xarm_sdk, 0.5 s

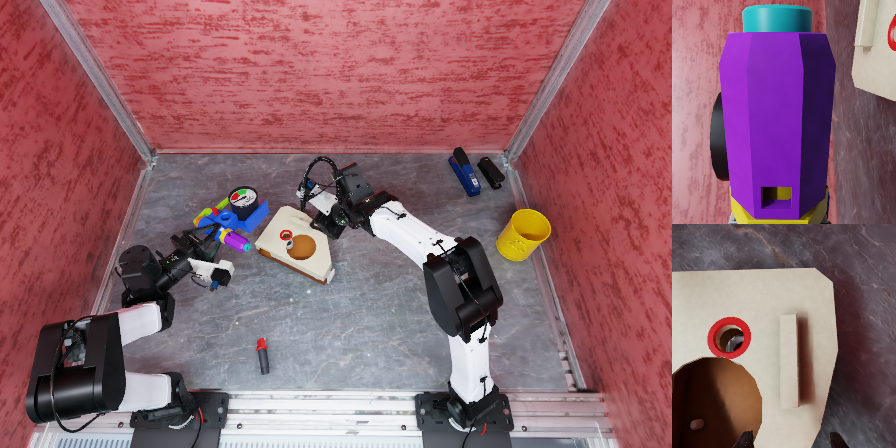R 420 16 121, 31 60 -74, 88 -47 -2, 31. L 354 244 169, 79 -60 -11, -13 1 -99, 36. Camera -83 -38 924, 52 1 -85, 1 -100 -1
right.set_servo_cartesian([419.5, 16.1, 121.2, -178.8, -42.1, 60.9])
right.set_gripper_position(272)
left.set_servo_cartesian([354.3, 244.1, 168.5, -96.4, -4.0, -126.5])
left.set_gripper_position(320)

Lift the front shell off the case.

right.set_servo_cartesian([425.4, 27.7, 111.2, -180.0, -44.9, 62.7])
right.set_gripper_position(264)
left.set_servo_cartesian([366.7, 259.0, 182.5, -94.7, 1.3, -124.1])
left.set_gripper_position(0)
